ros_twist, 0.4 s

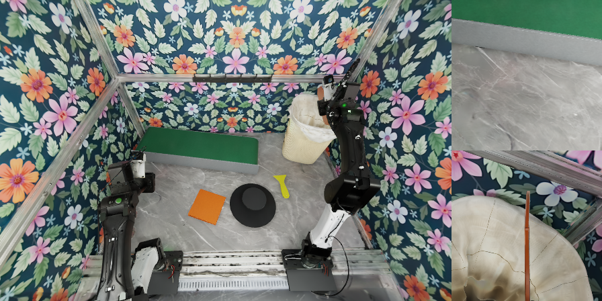R 537 -415 406, 89 -22 -39, -5 -92 39, 2. L 255 334 253, 77 1 -64, 1 -100 0, 39. Camera -146 42 898, 64 -2 -77, -2 -100 1

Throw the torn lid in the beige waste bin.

right_twist: {linear: {x: 0.000, y: 0.000, z: 0.000}, angular: {x: 0.00, y: 0.00, z: 0.00}}
right_gripper: {position: 0.000}
left_twist: {linear: {x: 0.000, y: 0.000, z: 0.000}, angular: {x: 0.00, y: 0.00, z: 0.00}}
left_gripper: {position: 0.040}
